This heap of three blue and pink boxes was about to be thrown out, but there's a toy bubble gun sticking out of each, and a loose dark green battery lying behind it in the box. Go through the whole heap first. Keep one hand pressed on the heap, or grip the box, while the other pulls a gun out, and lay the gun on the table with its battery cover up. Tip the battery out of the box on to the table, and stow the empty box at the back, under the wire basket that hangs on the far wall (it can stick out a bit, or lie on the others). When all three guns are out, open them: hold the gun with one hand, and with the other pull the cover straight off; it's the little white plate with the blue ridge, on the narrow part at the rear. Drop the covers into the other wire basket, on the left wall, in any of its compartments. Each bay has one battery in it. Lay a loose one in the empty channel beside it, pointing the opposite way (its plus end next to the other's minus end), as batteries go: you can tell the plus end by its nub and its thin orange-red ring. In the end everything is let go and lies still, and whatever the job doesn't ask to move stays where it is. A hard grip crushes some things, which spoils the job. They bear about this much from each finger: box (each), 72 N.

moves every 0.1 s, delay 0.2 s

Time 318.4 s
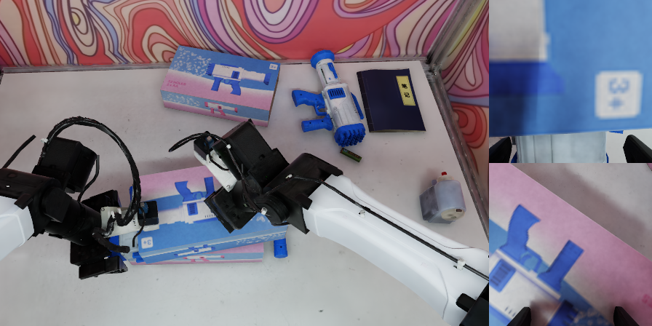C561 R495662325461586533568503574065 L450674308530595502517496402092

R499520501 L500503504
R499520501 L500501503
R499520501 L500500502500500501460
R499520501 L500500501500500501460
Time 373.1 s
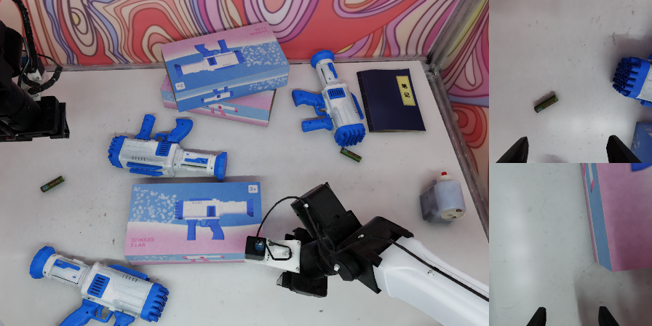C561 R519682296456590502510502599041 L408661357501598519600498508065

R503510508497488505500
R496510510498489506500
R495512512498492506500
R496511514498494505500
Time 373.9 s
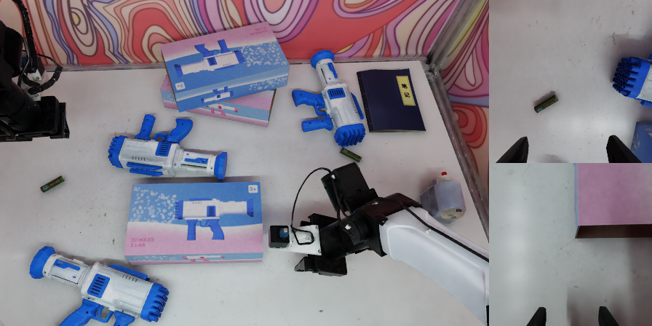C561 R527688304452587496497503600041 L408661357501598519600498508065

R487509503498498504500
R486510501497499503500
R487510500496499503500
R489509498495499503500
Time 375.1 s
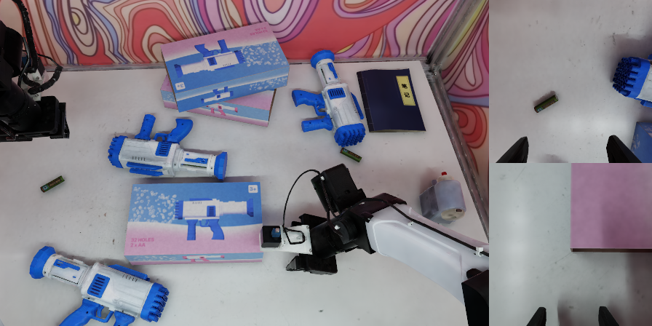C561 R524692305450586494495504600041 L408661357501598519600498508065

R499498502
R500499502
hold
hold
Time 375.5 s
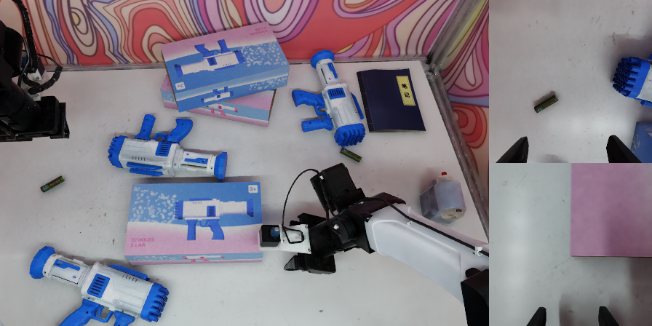C561 R523691305449585493494504600041 L408661357501598519600498508065

hold
R491504499
R483507499500501500500
R482507499
R484506502
R487505504501503499500
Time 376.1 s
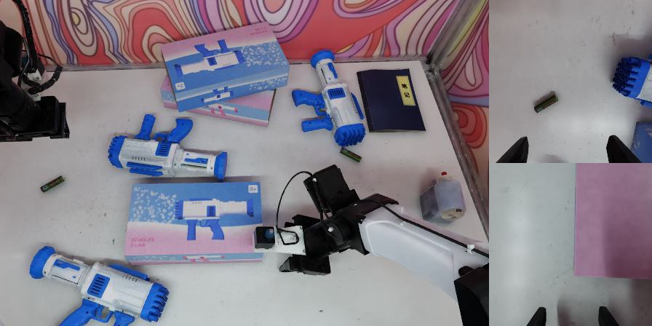C561 R519692304448585492493505600041 L408661357501598519600498508065

R488505504501503499500
R490504504502503498500
R493503506503503498500
R494503506503502498500
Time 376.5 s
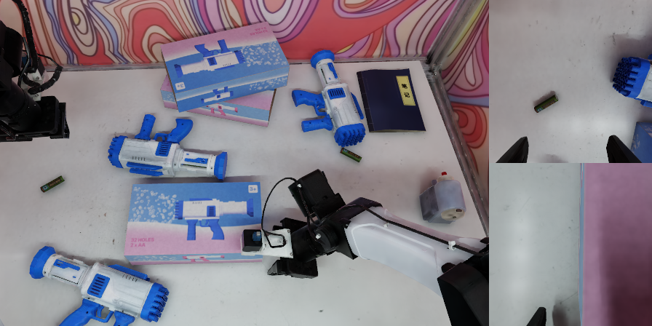C561 R514694303447585491493506600041 L408661357501598519600498508065

R494504506502502498500
R493504506502502498500
R494503506503502498500
R497502506503502498500
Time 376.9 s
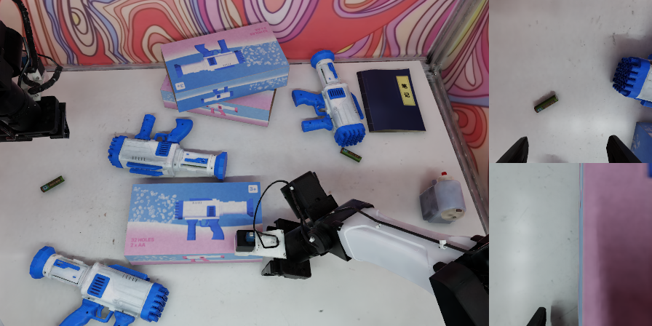C561 R512694303447584491494506600041 L408661357501598519600498508065

R500501506503502498500
R501501506503501498500
R501501505503501498500
R501502505503501498500
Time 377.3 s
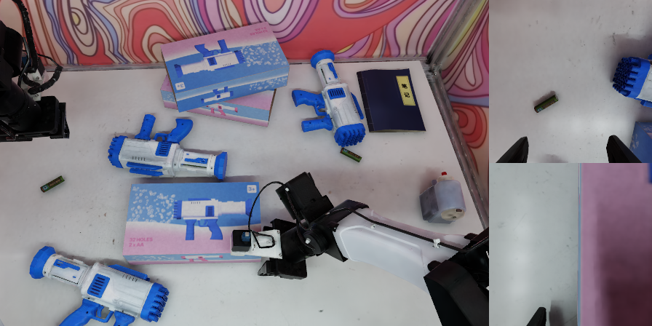C561 R510695304447585492494506600041 L408661357501598519600498508065

R501501504502501498500
R501501503
R501501502
hold
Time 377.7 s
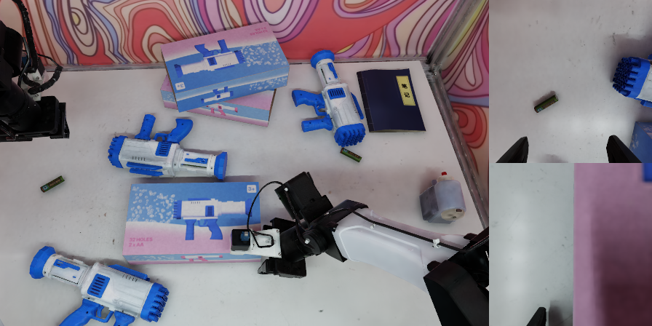C561 R510695305448585494495504600041 L408661357501598519600498508065

hold
hold
hold
R500500499500500500460
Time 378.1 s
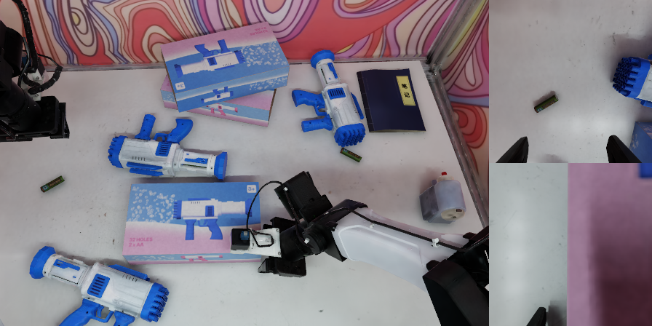C561 R511695305449586494495504600041 L408661357501598519600498508065

R500500499500500500460
R500500499500500500481
hold
hold
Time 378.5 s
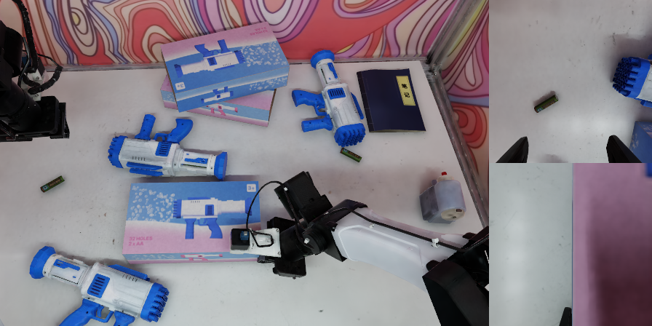C561 R510695305449586494495504600002 L408661357501598519600498508065

hold
R500482495500500504500
R499464491500500508500
R491443489498498510500
R481428488496495511500
R468439488493492510500
R460455484490490508500
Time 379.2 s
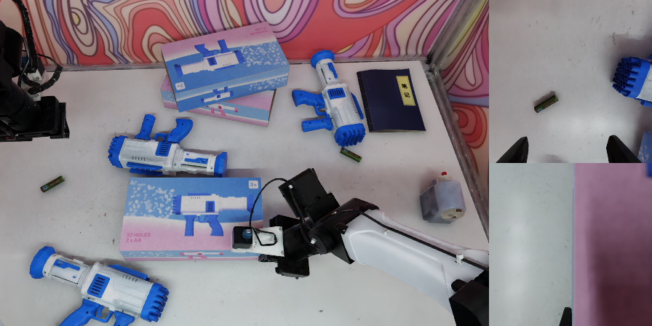C561 R510686304446584495496503600002 L408661357501598519600498508065

R460473478486488506500
R462497479484488506500
R464512482483489507500
R468517485485490508500
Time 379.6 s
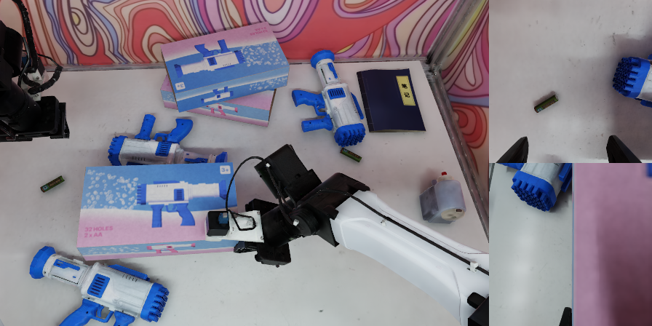C561 R497672303442580486486507599002 L408661357501598519600498508065

R478514491487492514499
R486508498490495521500
R492502500493496522499
R497502499495497520499
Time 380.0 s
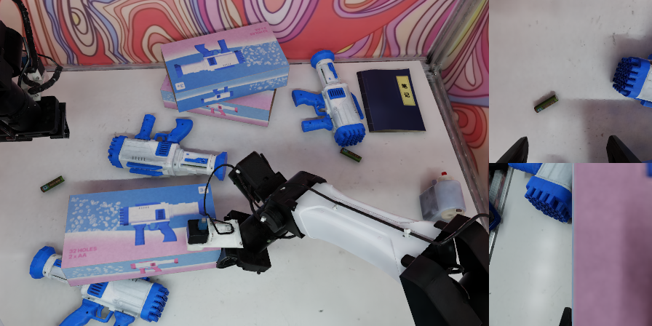C561 R490681299442575470479522595002 L408661357501598519600498508065

R497500498497496518499
R496499496498496517499
R497499497498496516499
R499501497498497516499
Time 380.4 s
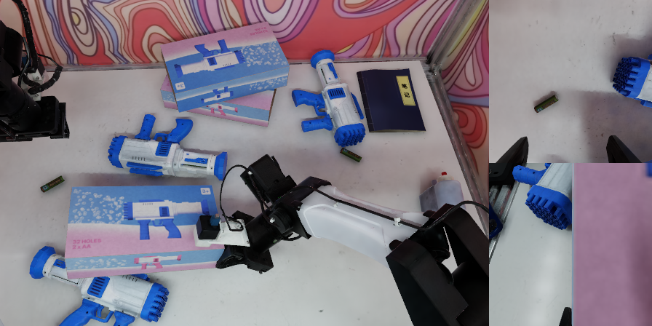C561 R490684299432566466476524594002 L408661357501598519600498508065

R500499497498497516499
R500497497498497517499
R499495498499497518499
R500494497499497520499
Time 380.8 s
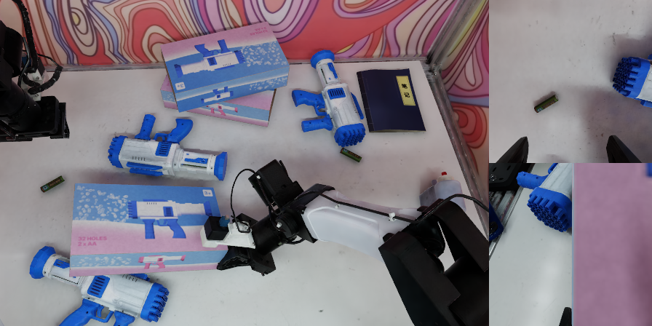C561 R491686299427559465474523594002 L408661357501598519600498508065

R500495496499498522499
R500494496500498523499
R499493497501499523499
R497491498502500523499
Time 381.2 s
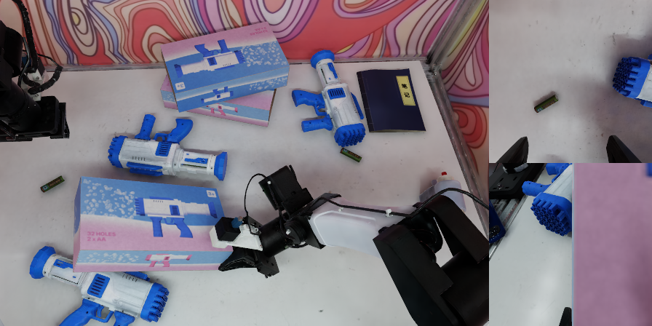C561 R491687299421550465472521594002 L408661357501598519600498508065

R496490499502500522499
R496489499503500521499
R496488500503500520499
R497488500504500519499
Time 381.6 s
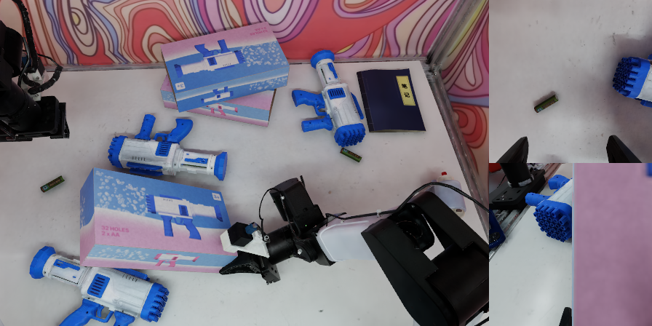C561 R491689298412536468472516595002 L408661357501598519600498508065

R499487500503499518499
R500486501503498518499
R502485501503498517499
R503485500503497517499
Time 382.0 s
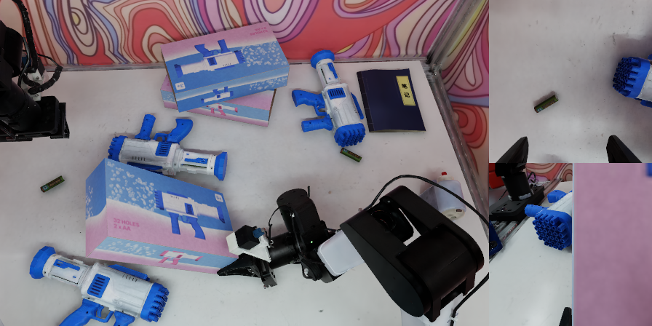C561 R490690298407524471474513596002 L408661357501598519600498508065

R503485498503497513499
R503485498504497510499
R503485497505497507499
R504489497505497505499
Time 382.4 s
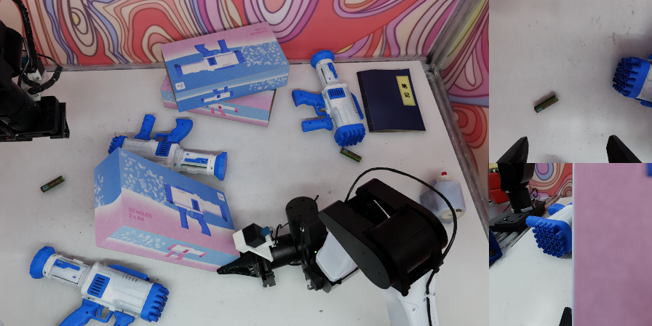C561 R490690299405513471473513595002 L408661357501598519600498508065

R504493497503498503499
R504495497503498502499
R504496498502499502499
R502497499
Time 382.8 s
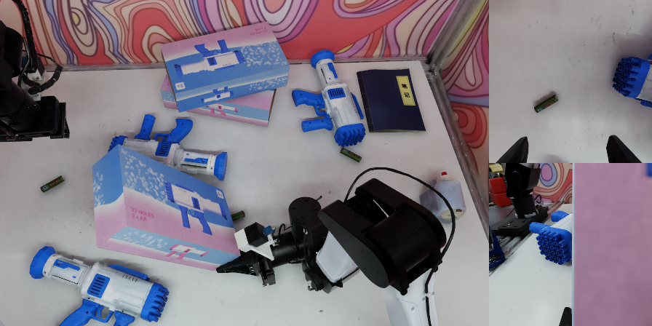C561 R490688299405510470471510595002 L408661357501598519600498508065

R501497499
hold
hold
hold
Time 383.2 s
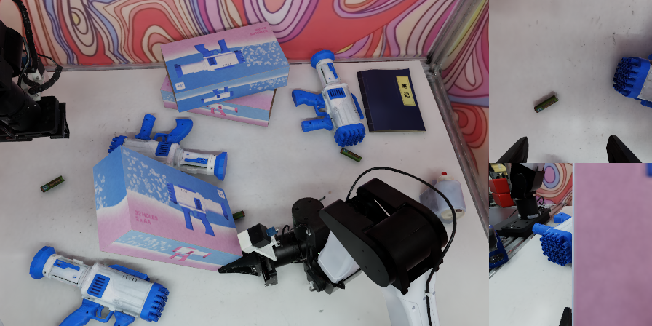C561 R491687298405509469470507595002 L408661357501598519600498508065

hold
R500482501500501499499
R500464502501502498499
R501457506504506492499
R501462511506511486499
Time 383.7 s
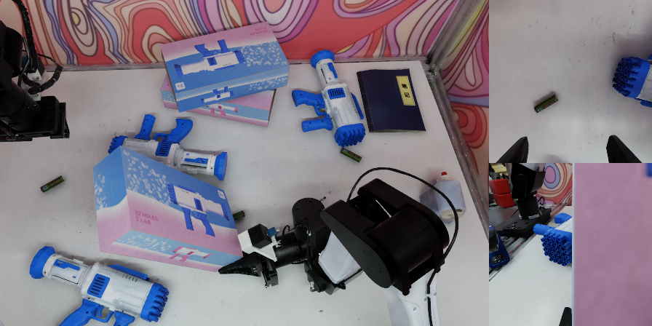C561 R491686298405509469470508595002 L408661357501598519600498508065

R504482516503516479499
R506499521500519474499
R509507532498519473499
R512506538498518474499
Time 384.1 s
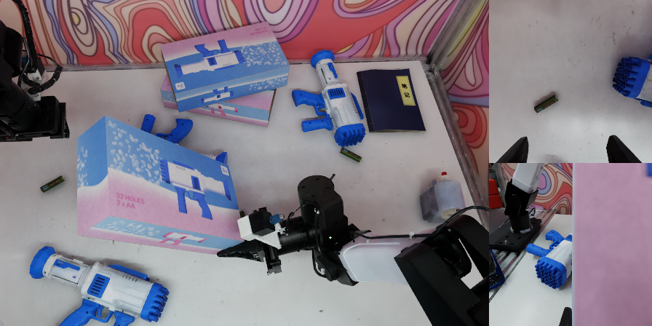C561 R492667302404517479479498598002 L408661357501598519600498508065

R512505535499515478499
R515502537499513480499
R516499538500512482499
R516494543501511483499
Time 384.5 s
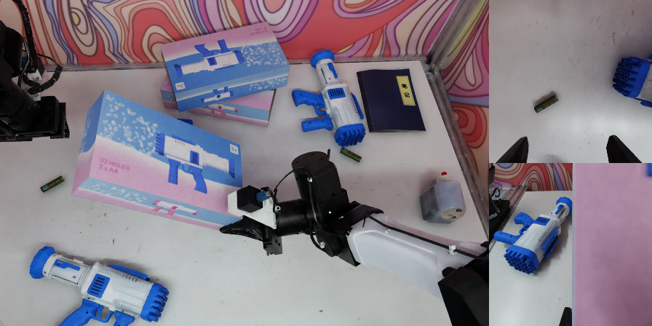C561 R493666312407537494495501600002 L408661357501598519600498508065

R512497532501508487499
R513502531499508486499
R513505532497508485499
R514500541498509484499
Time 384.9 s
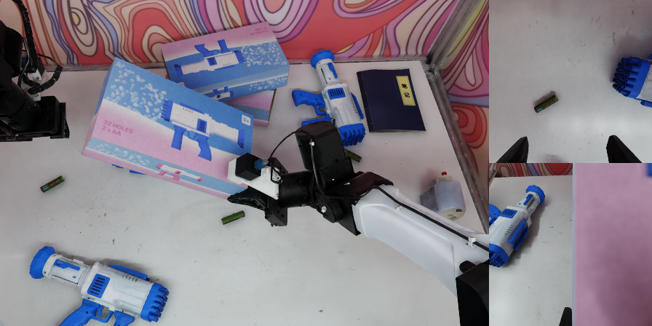C561 R496662324412548505505498600002 L408661357501598519600498508065

R512498533499508488499
R514499531498508487499
R514501531497508486499
R515498541497509485499
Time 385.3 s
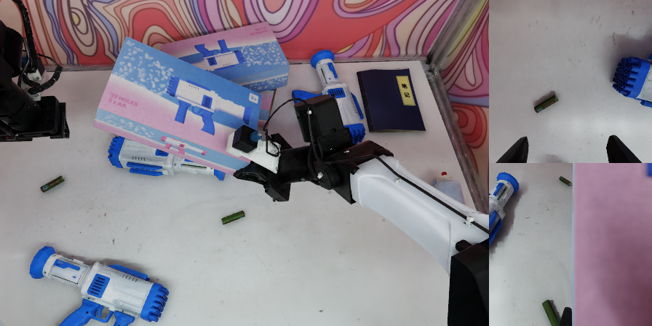C561 R499660336419557512513497599002 L408661357501598519600498508065

R513499532498508488499
R515499530497508487499
R515499530496509486499
R515496539497510485499
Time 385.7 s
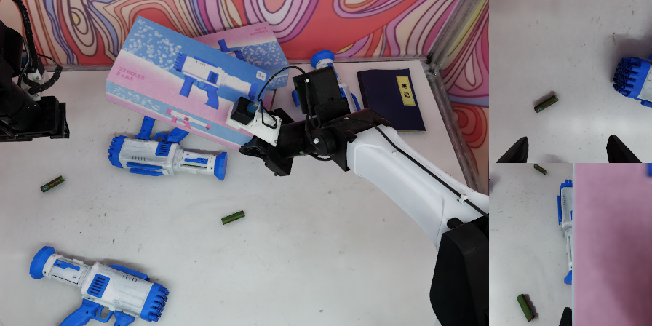C561 R502658347426565518521496598002 L408661357501598519600498508065

R514498530497508488499
R517500528496508488499
R517501530494509487499
R517497538495510486499
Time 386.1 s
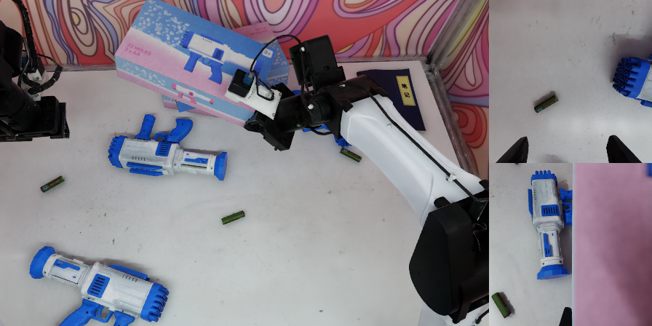C561 R504655359434572524528494596002 L408661357501598519600498508065

R515500526496508488499
R517504523494507488499
R519507524492507488499
R515506522494506490499
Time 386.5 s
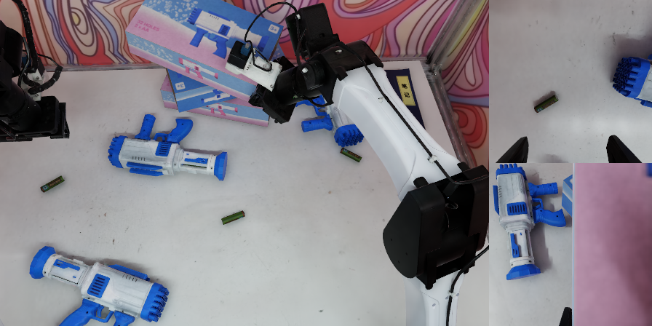C561 R507652371443577528535492593002 L408661357501598519600498508065

R515522507492505490499
R513534490489503489499
R507526491492502491499
R505520495495501494499
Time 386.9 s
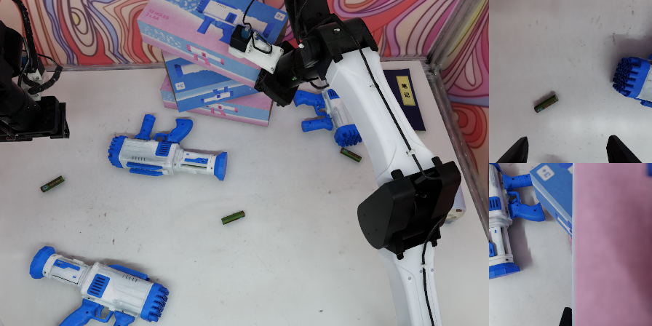C561 R510653379450582529539492592002 L408661357501598519600498508065

R504516497496500495499
R502513497497500496499
R501514498498500497499
R501516498499500497499
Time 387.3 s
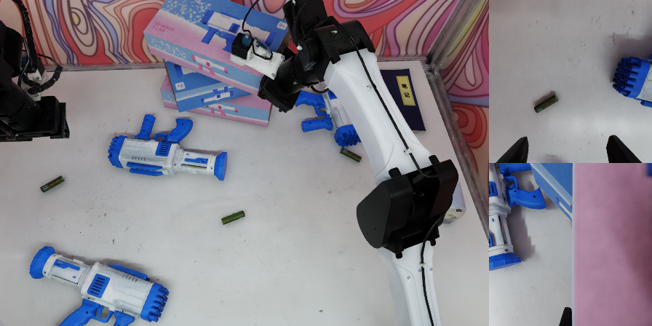C561 R511657378453584526540494591002 L408661357501598519600498508065

R501518498
R500509500
R499505500502500498514
R500504500501500498509
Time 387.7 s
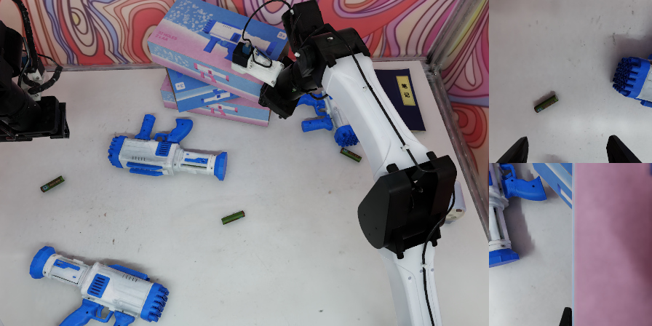C561 R512662377454586524540496592002 L408661357501598519600498508065

R500503499501500497505
R499501499
R499501497
R498500497
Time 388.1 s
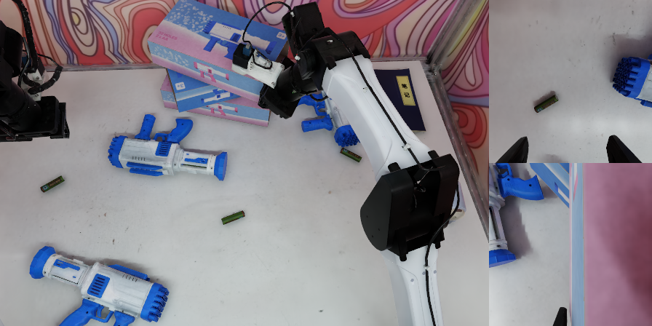C561 R512663378455585525540495591009 L408661357501598519600498508065

R499500497
R499499498
R499498498
R499498498
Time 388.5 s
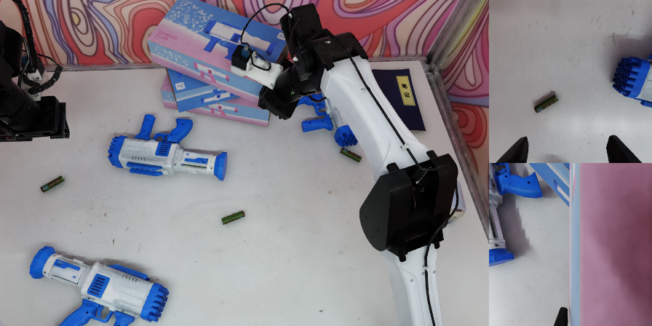C561 R512664378456586526540494591008 L408661357501598519600498508065

R499498498500499501514
R500498498499500501514
R500497498500500501509
R500496500
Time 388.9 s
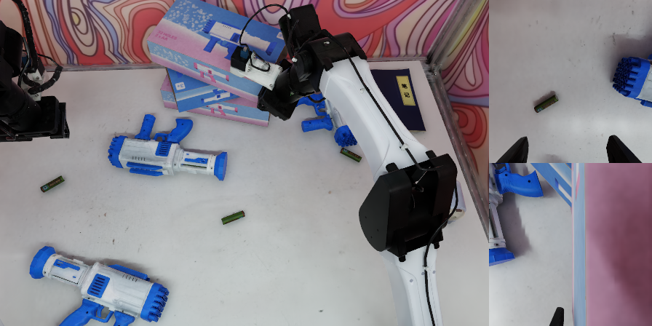C561 R512664377456586525540494591017 L408661357501598519600498508065

R500496500
R500495501
R503494508502500505500
R505494515503499509500
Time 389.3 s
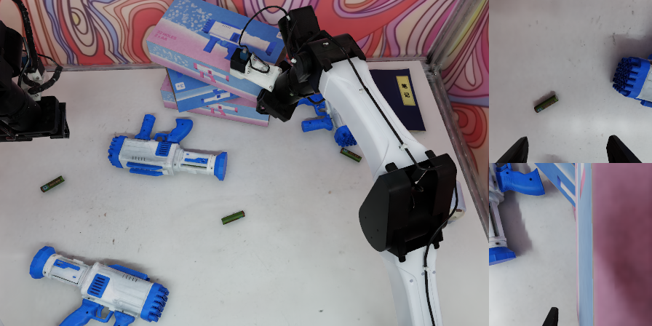C561 R512665377456587525540494592022 L408661357501598519600498508065

R508494524505498515500
R511494532507498518500
R509498528506499514500
R506504526505498513500
R502509523504497513500
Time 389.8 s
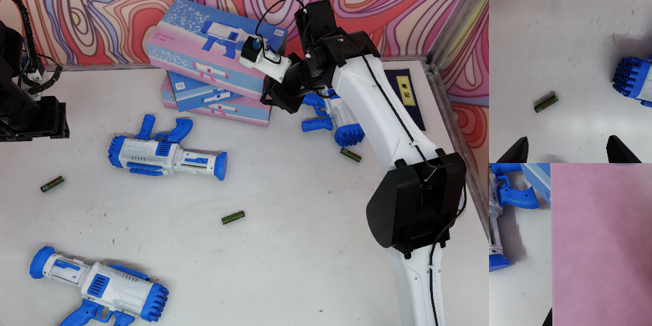C561 R515661382446580528541495591022 L408661357501598519600498508065

R500513523503497513500
R501516522502497512500
R504518521501498510500
R504516519501499508500
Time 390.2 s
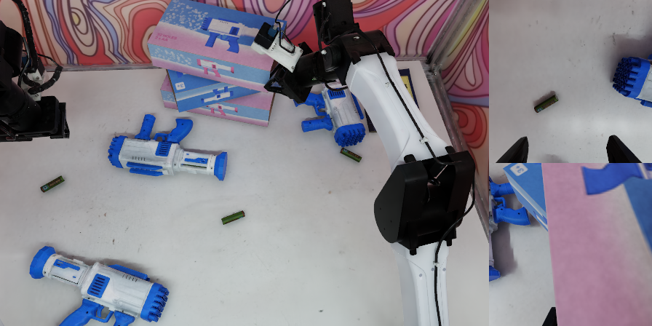C561 R516658387437571531540495592022 L408661357501598519600498508065

R503512518502499508500
R501510515502499506500
R502510515501500506500
R503512516501500506500
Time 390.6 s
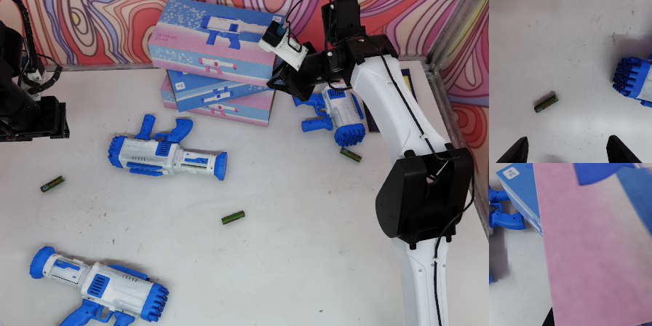C561 R517659391432566531539496592022 L408661357501598519600498508065

R503513516500500506500
R503514514500500505500
R503514511499501504500
R502514508499501503500
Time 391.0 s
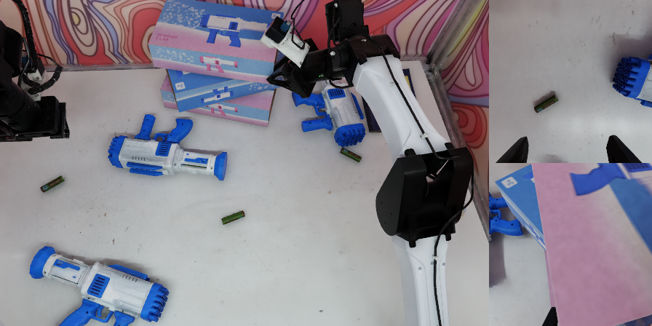C561 R517658393429562532538496592022 L408661357501598519600498508065

R502515508
R502517506498501502500
R503516505497501501500
R503515504
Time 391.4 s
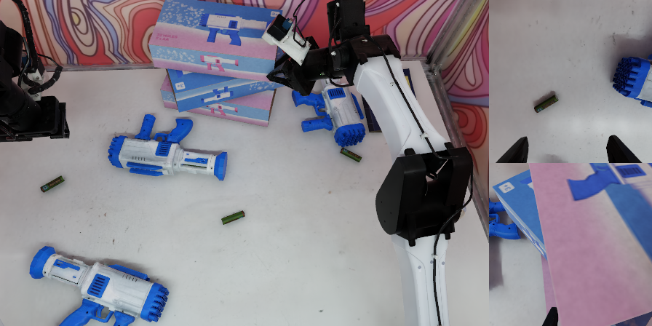C561 R517658394428560533538495592022 L408661357501598519600498508065

R502511502
hold
R498499499
hold
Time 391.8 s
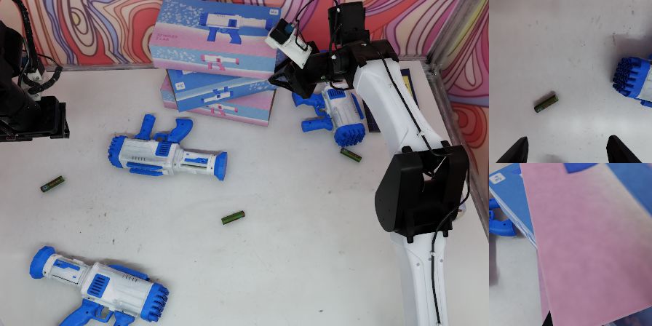C561 R518662395427560532539498592022 L408661357501598519600498508065

R514496497 L501501494499496500500
R530493496 L502502488498493500500
R531493494 L502503486497492501500
R517493482498498497500 L502501480497489501500
R495492467497495496500 L503495476498487501500
R477487456497493495500 L504494472498485500500
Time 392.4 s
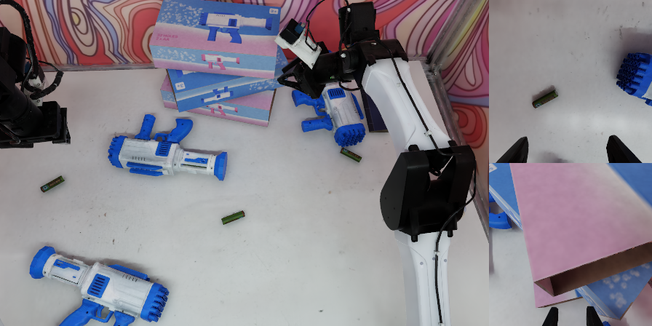C561 R525664396429562533542499591022 L408665355500599515599498513065

R467476453501493496500 L504492471498483500500
R466470458505495496500 L503494471497482500500
R471472462507497497500 L504496469496482500500
R483476478508500498500 L503497475496486500500
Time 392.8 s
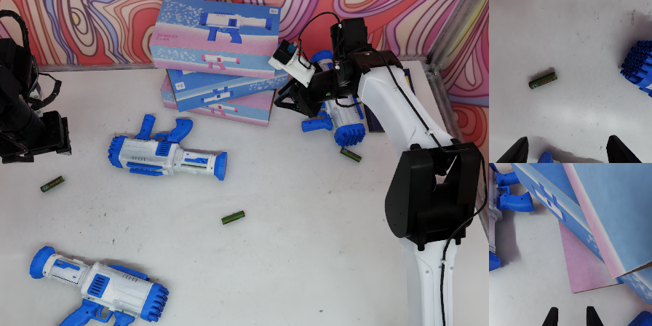C561 R520669383429567522536507593022 L410665348498599511597499526065

R484480480507501498500 L503497473496486500500
R482482478506501499500 L503497471496485499500
R478484470505501498500 L503498466495483499500
R481480477506501499500 L502496473496487499500
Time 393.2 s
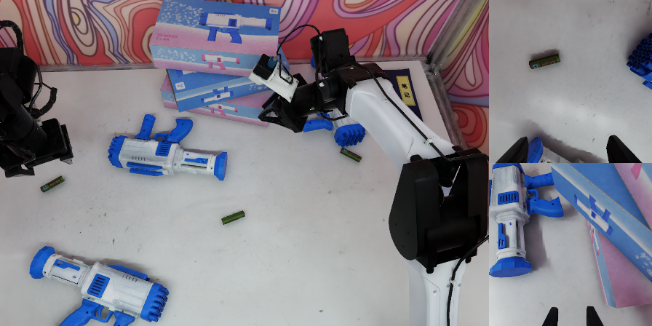C561 R512668374430569521534505594022 L411666342498600507592499539065

R479477477507500500500 L503497473496487499491
R480479476507501500500 L504499471496486499491
R478483469505501499500 L506501465494484498495
R484482477505501499500 L505498472496487498500
